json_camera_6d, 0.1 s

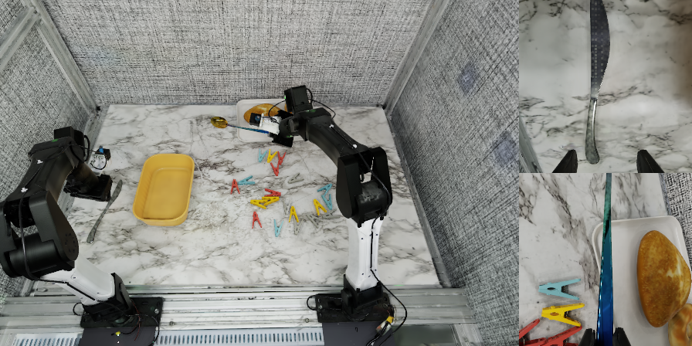R 39 -130 1003, -45 3 89, 19 -97 13, 10. L -460 68 892, -8 47 88, 99 15 1, 44. Camera 886, 2 -56 -83
{"right": {"position": [0.039, -0.130, 1.003], "rotation": [-0.871, -0.228, -0.435, 0.191, -0.973, 0.127], "gripper": 0.010}, "left": {"position": [-0.460, 0.068, 0.892], "rotation": [0.133, -0.868, 0.478, 0.988, 0.155, 0.007], "gripper": 0.044}}

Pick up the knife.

{"right": {"position": [0.082, -0.158, 1.053], "rotation": [-0.848, -0.016, -0.530, 0.001, -1.000, 0.028], "gripper": 0.000}, "left": {"position": [-0.482, 0.092, 0.908], "rotation": [0.276, -0.822, 0.499, 0.960, 0.262, -0.099], "gripper": 0.045}}
